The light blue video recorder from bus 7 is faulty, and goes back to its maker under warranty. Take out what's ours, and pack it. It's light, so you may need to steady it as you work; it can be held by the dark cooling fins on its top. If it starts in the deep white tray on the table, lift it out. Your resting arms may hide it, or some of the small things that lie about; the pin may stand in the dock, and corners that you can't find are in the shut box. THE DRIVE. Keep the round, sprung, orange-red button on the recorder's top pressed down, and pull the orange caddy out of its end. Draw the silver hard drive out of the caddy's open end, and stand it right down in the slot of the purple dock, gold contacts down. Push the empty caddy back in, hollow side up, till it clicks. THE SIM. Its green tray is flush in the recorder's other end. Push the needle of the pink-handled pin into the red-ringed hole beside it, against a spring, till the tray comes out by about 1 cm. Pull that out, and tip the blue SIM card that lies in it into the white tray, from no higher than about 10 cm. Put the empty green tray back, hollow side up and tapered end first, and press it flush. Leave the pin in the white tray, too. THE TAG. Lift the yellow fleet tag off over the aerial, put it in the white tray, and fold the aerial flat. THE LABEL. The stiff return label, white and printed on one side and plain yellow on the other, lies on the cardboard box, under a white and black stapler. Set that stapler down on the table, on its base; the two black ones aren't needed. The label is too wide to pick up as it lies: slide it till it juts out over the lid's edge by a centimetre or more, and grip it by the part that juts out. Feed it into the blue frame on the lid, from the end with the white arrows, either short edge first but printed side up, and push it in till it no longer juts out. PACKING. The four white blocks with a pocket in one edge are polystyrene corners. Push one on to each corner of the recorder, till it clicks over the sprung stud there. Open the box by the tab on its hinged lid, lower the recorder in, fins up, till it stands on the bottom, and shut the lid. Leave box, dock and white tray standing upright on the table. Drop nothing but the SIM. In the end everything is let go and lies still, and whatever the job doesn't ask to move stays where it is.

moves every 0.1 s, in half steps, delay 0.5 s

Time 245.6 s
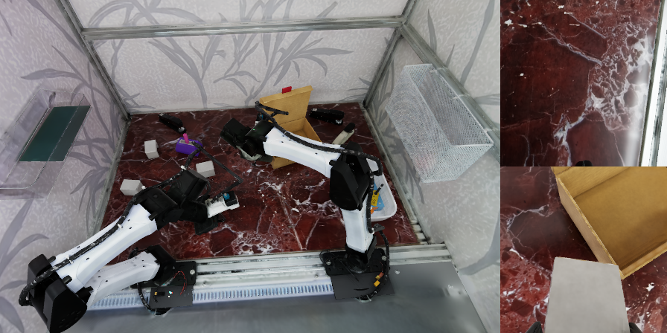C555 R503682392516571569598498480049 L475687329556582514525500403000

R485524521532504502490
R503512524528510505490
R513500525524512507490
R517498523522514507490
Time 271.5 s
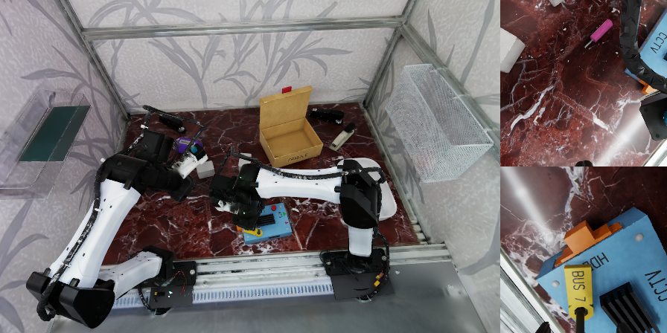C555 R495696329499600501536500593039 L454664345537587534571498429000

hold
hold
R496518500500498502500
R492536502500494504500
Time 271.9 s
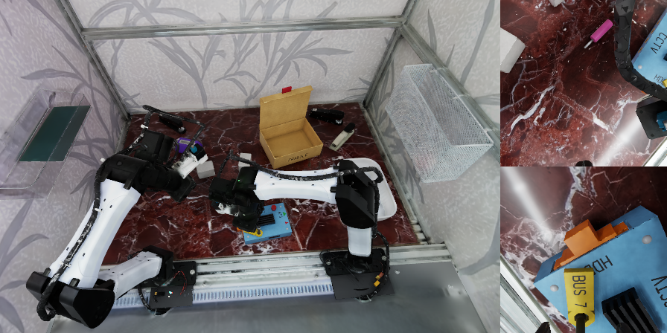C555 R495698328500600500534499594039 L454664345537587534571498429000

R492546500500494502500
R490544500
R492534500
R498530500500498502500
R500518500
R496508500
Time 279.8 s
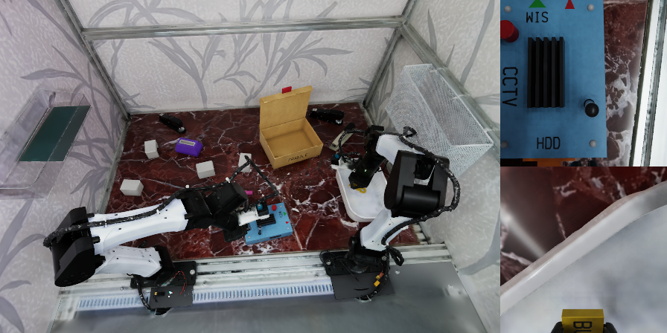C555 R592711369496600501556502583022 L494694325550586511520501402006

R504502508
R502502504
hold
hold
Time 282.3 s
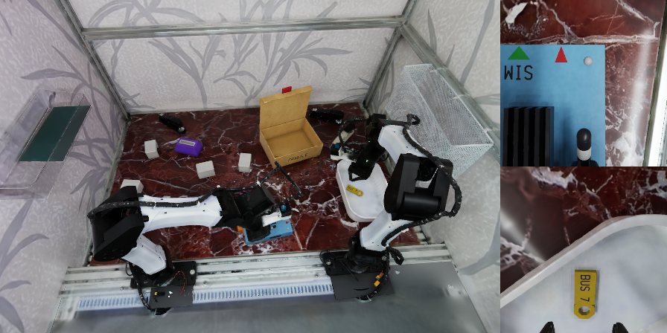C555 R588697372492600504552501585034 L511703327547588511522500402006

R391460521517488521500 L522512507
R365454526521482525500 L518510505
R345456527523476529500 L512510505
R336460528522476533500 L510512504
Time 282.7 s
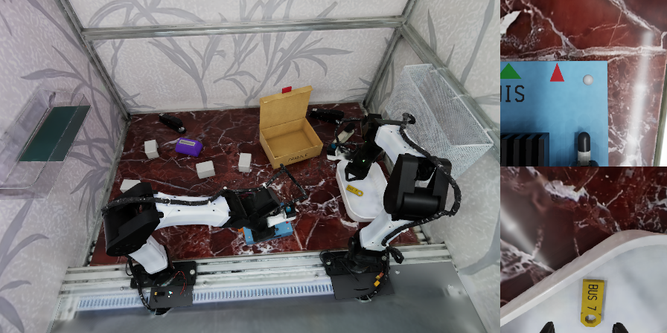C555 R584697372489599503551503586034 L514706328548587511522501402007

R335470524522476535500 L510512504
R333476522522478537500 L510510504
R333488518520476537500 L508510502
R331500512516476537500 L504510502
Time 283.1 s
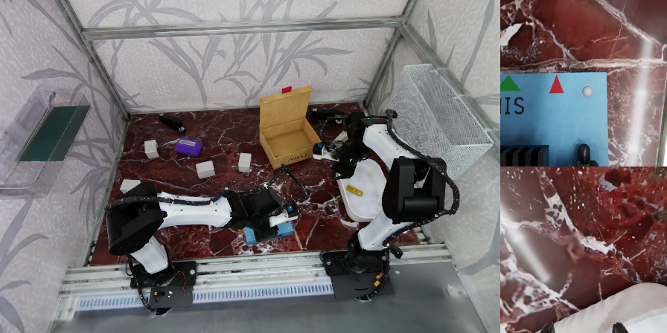C555 R565695373479598505540504592034 L516706328549586512522501402007

R336516500510476535500 L500510500
R340524492508476534500 L500510500
R355528485508478532500 L500510500
R367528484509480530500 L500510500
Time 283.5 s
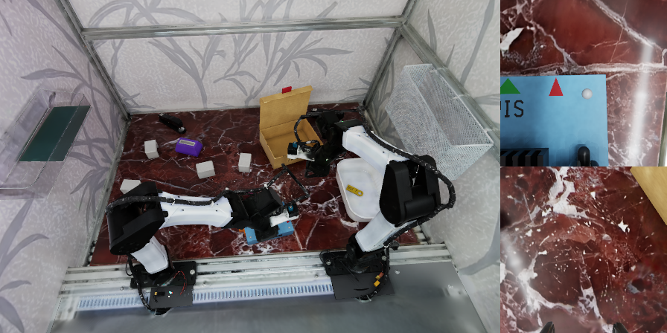C555 R540693375464593509523500597034 L517706329550585512522501402007

R387526487507484526500 L500510500
R402526489505488522500 L500510500
R426526494503494516500 L498510500
R444528493502496510500 L498510498
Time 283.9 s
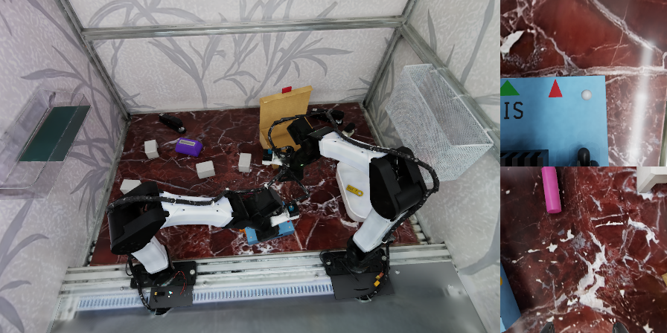C555 R517699372451587503508500600034 L517706329551585512522501402007

R462514498502500508500 L498510498
R474502501504500508500 L498510498
R482494501504502508500 L498510498
R484492501504500508500 L498510498
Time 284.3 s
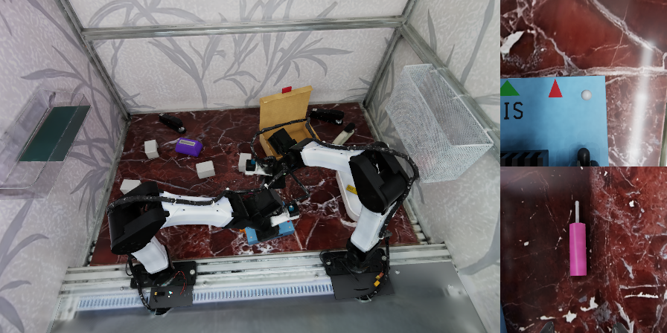C555 R504706368445584499499500600034 L517706329551585512522501402007

R484492499502500506500 L498510498
R484490499502500506500 L500510498
R486492499502500506500 L498510498
R490492500 L498510498
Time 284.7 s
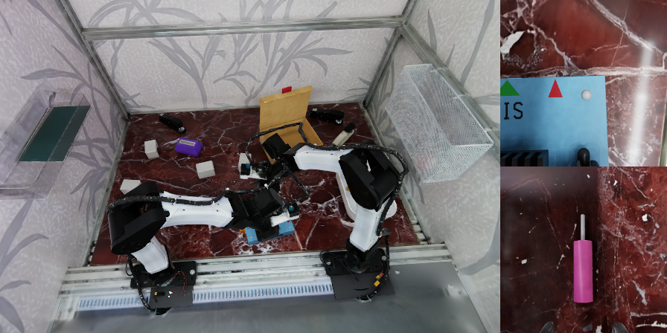C555 R501709368445583499498500600034 L517706329551585512522501402007

R494494500 L498510498
R498496500 L498510498
L498510498
L498510498
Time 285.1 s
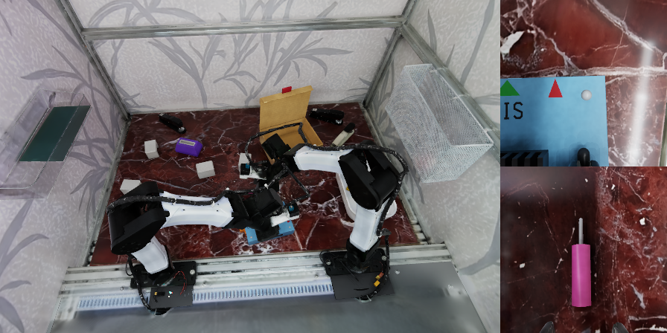C555 R500709368443582499499500600034 L517706329551585512522501402007

L498510498
R486510501 L480488495496506510500
R472524505504500502500 L462468490493510516500
R468534504 L426444502495510514513
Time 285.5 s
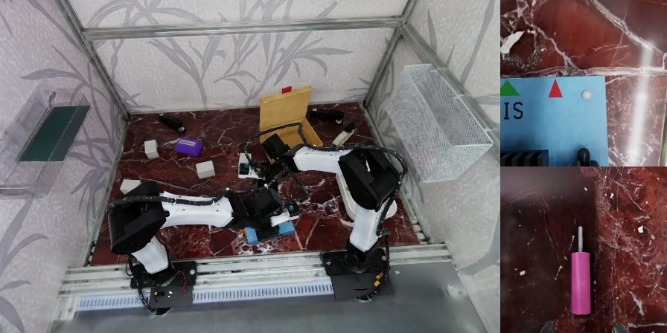C555 R499708368442582500499500600034 L517706329551585512522501402007

R472544505 L397422511498510506513
R482542507 L375420518502506496521
R486536509500504498500 L363442510502506494514
R490530510 L364496490498508502514
R494526508500502496500 L375526480498508504507
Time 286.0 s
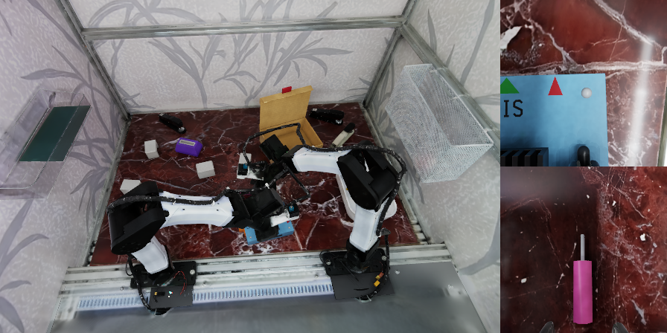C555 R496710368441580500497499600034 L514705328546588510520500402012

R496520508 L405542477498506502500
R498516508 L429544481500504498500
R500512508 L465542480496506498500
R500510510 L491542480496508500500
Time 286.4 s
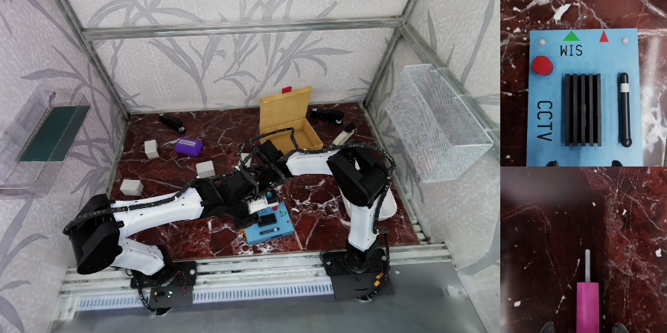C555 R493714367440580499498500600034 L495694335550585516524503403036

R500510510 L507522486498510496500
R500508510 L508508490498508496500
R500504510 L506496494500506494500
R498498510 L506492492500506494500
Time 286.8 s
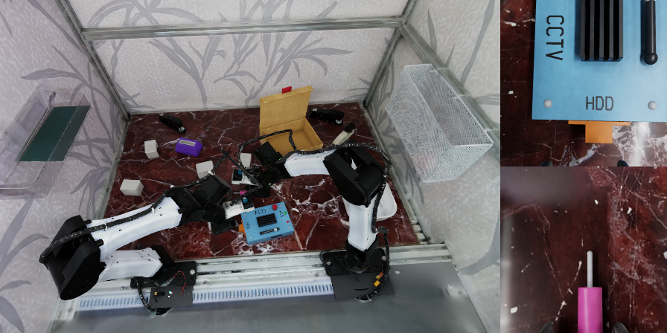C555 R493716367441580498497500600034 L481703332547587515526502403039

R498496508 L504494492498506496500
R498496506 L502494490498506496500
R498498502502500500467 L500494490
R500500500500500500467 L498496494
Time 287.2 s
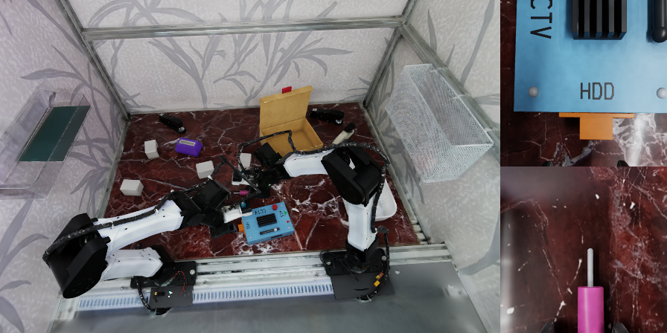C555 R493717367442581498498501600034 L481706332547587513525502403039

R500500498500500500487 L498498496
R500500498500500500488 L496502496
R500500498500500500488 L496504496
L496502496
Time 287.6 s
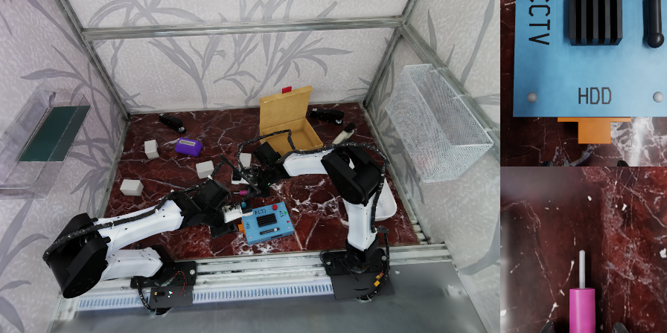C555 R492717368442581500498499600014 L482706332548587512523501403039

L496502498
hold
hold
hold
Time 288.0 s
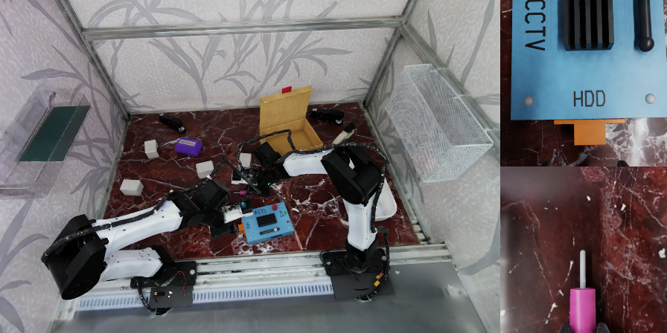C555 R492717368442581500498499600014 L482705331549586512522501402039

hold
hold
R521474489498492494490 L508518504502494498500
R539448478496484490490 L516538507504490496500
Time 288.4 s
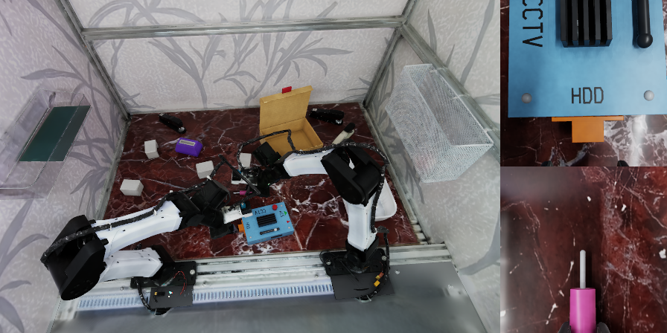C555 R492717368442581500498499600014 L482706331549586511522501402039

R585430476499480488490 L526542509504492498500
R621416482502478490490 L533530516504494498500
R653430477502478494490 L537510524506494496500
R668458454496474492490 L533502524506496496500
R668490418490468492490 L527496521506496494500
R659498399488466495490 L523490521506496494500
R644504387490466504490 L521486521508496494500
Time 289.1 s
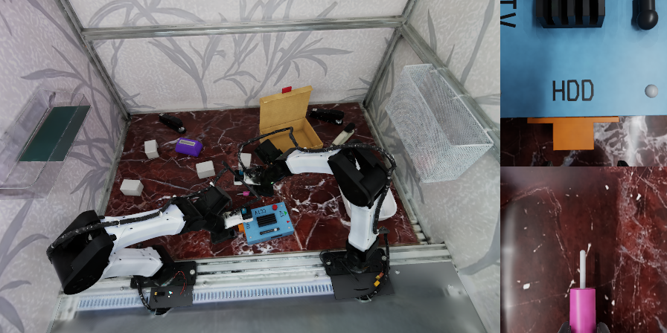C555 R500709367446584498493498600014 L483713329547588510522499403039

R630506384494470510490 L517486519506496496500
R603522389493478514490 L517486519506496496500
R583532396493488516490 L515488519506496496500
R538540408487492513490 L515486517506496496500
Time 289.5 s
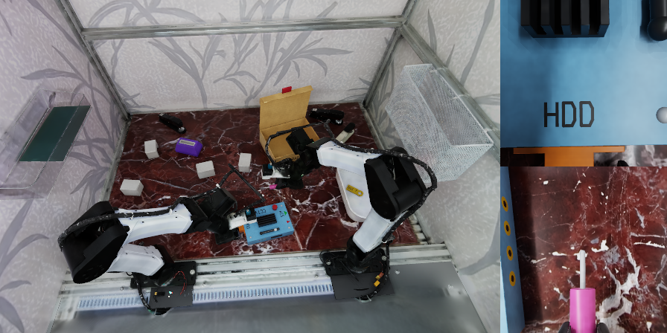C555 R527704364449586496486496599014 L485715329547588510523499403039

R504540416485494513490 L513488515504498496500
R473522437489490512490 L510492508
R460506452494490510490 L504498504
R463492468496494510490 L500500500500500500461
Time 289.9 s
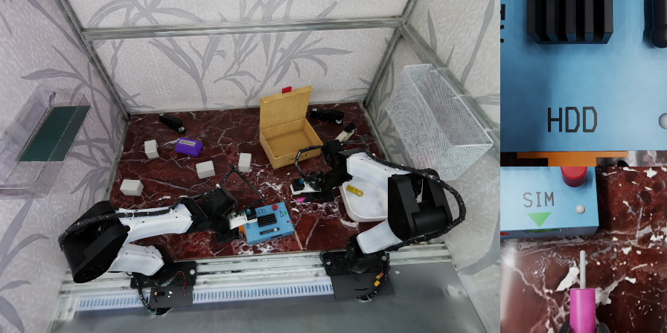C555 R547707351448585494481495598014 L485715330547588511524499403039

R473492475492500510490 L498500500500500500461
R483496473488502507490 L498500500500500500480
R485498469488500505490 L500500500500500500480
R489498469488500505490 L500500500500500500480
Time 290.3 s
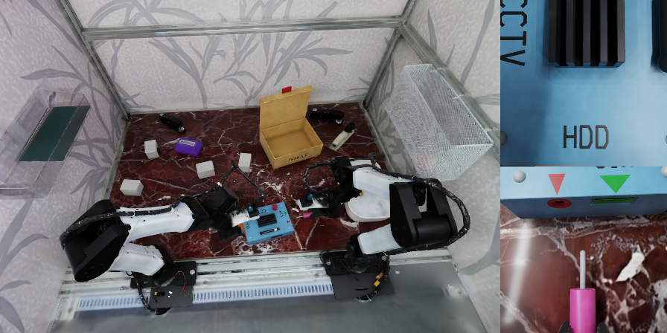C555 R547713343447584490476497597014 L487713332548587513524501403039

R493498472488500505490
R497496474488502505490
R497496474488500505490
R497498474488500505490
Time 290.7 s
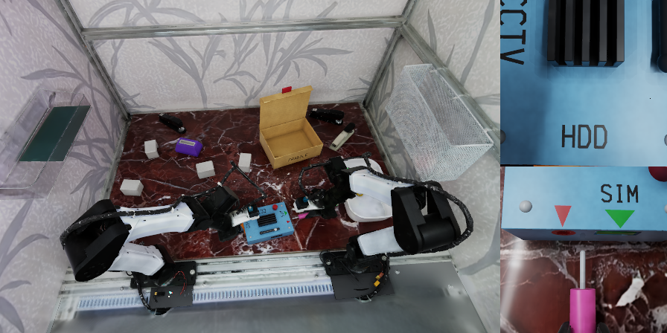C555 R544713342446584490475495597014 L487713332548587513524501403021

R497498476488500505490
R499498480492500504490
R501498488494500502490
R502498494
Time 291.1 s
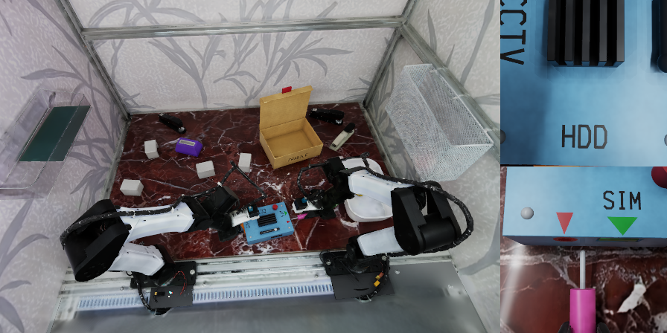C555 R543713342446583490475496597014 L487713332548587513524501403021

hold
hold
hold
hold
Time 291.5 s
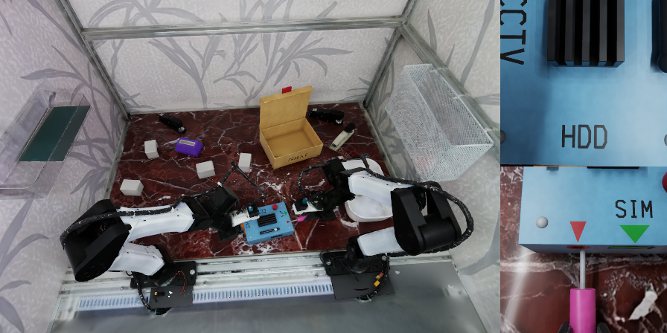C555 R543712339444582487475499597014 L487713332548587513524501403021

hold
hold
hold
hold
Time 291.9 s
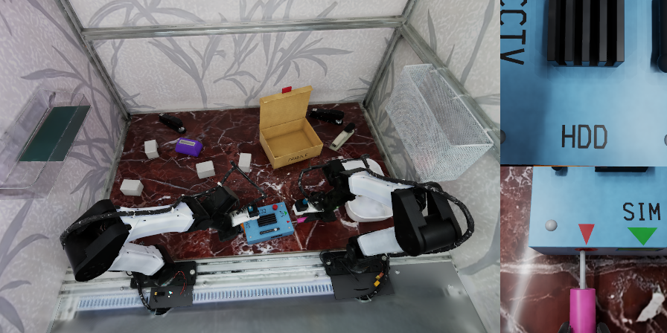C555 R543712338444581486475500597014 L487713332548587513524501403021

R500500504
R498500502500502500490
R498500504
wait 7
R494500498
R488500497
R490500498
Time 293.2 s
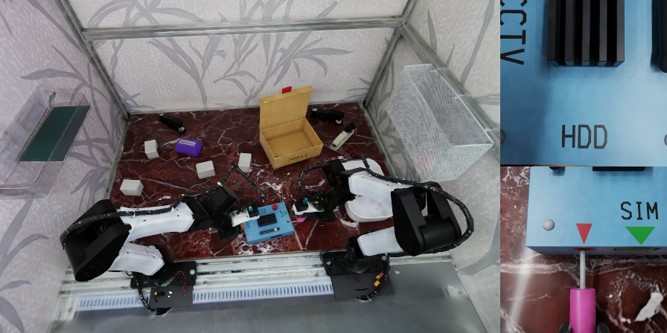C555 R543712339444581486476500597014 L487713332548587513524501403021

R486498495
R486498495502498502490
R486498495
R484496495502498504490
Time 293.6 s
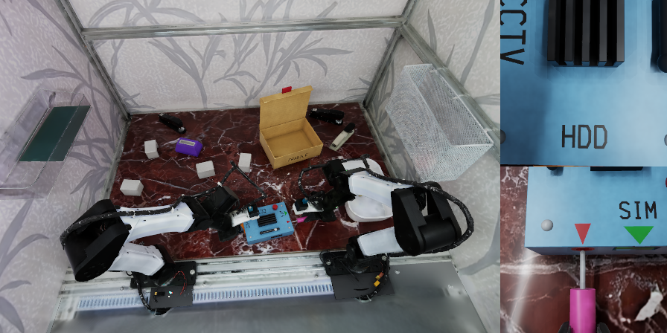C555 R542712339444581486476501597014 L487713332548587513524501403021

R480494495502498506490
R480494495502496506490
R476494495504496508490
R476492493502496510490
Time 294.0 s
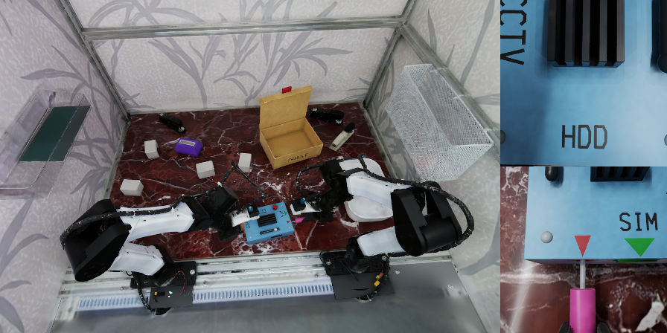C555 R541712338444581485477501597014 L487713332548587513524501403021

R478492493502496510490
R482492495502496510490
R482492495502496510490
R482492495502496510490
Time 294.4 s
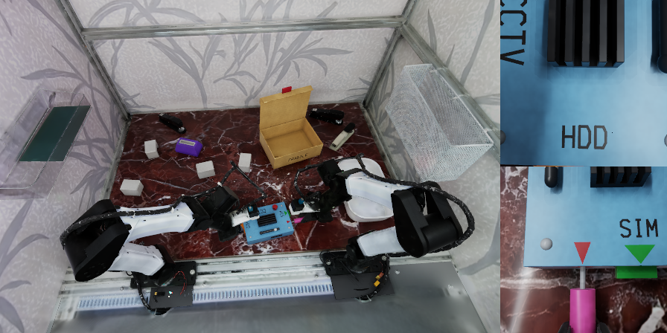C555 R540712338444582485476501597014 L487713332548587513524501403021

R484492495504496510490
R484492495504496510490
R484492495504496510490
R484492495502496508490
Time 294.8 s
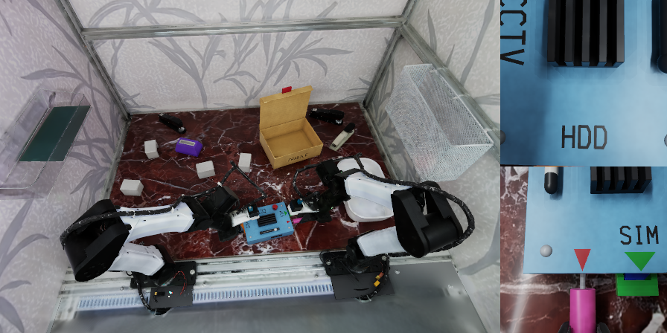C555 R539712338444582485476502597014 L487713332548587513524501403021

R484492495502496508490
R484492495502496510490
R504496494502492506490
R526500493504488502490
R549504490494496496490
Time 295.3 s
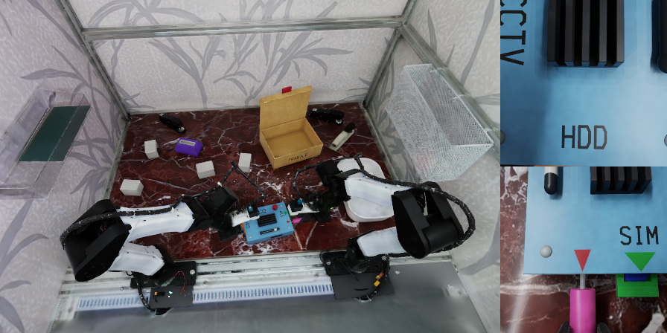C555 R539712338444582486477501597014 L487713332548587513524501403021

R565506487484506489490
R577482516481530483490
R588456546481550475490
R605434575486570467490
R614428578484582463490
R625436566480590461490
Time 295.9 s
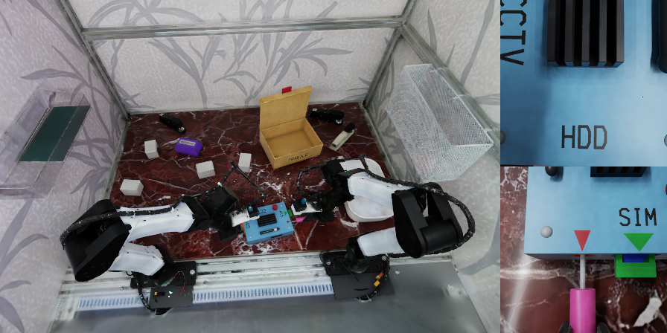C555 R544713339444582486478501598014 L487713332548587513524501403021

R629444558478596461490
R636456553476598461490
R640466553478602463490
R644482555478604465490
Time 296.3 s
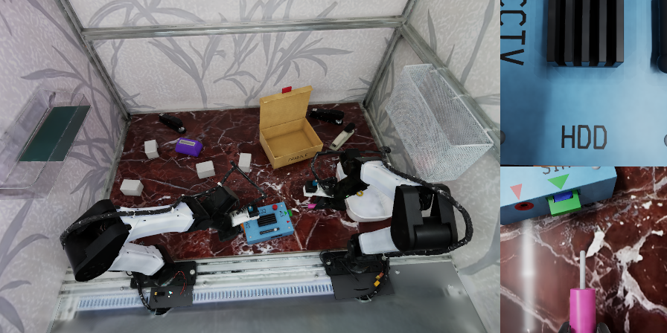C555 R557703352448586501511505599014 L487713332548587513524501403021

R645490557482606465490
R641498569490598465490
R640502581500590466490
R611536565503568472490
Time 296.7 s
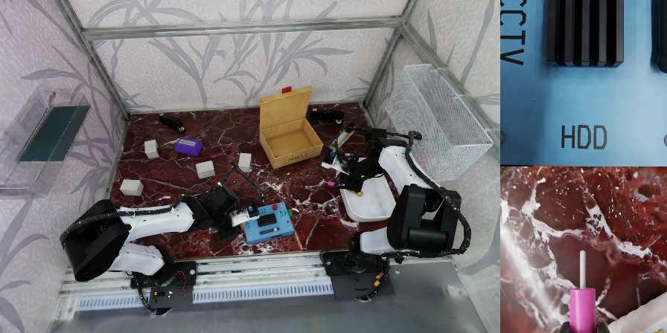C555 R575693364465592517557506582014 L487713332548587513524501403021

R586566544501548476490
R555584517499530482490
R538590500497518486490
R530576493497510488490
